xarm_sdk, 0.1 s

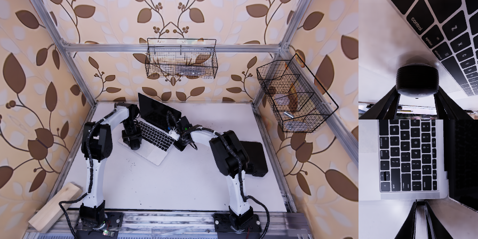R 392 -32 16, 24 38 -89, 85 -53 0, 13. L 391 213 29, -22 -6 -97, 29 -96 -1, 57. Camera -130 -58 888, 63 2 -77, 1 -100 -1
right.set_servo_cartesian([392.1, -31.5, 15.7, 179.7, -27.0, 58.1])
right.set_gripper_position(117)
left.set_servo_cartesian([391.2, 212.9, 29.3, -179.5, 13.3, 17.1])
left.set_gripper_position(521)

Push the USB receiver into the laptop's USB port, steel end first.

right.set_servo_cartesian([410.9, -7.5, 30.7, 177.6, -35.7, 60.7])
right.set_gripper_position(0)
left.set_servo_cartesian([391.5, 213.4, 18.3, -179.0, 13.2, 16.9])
left.set_gripper_position(150)
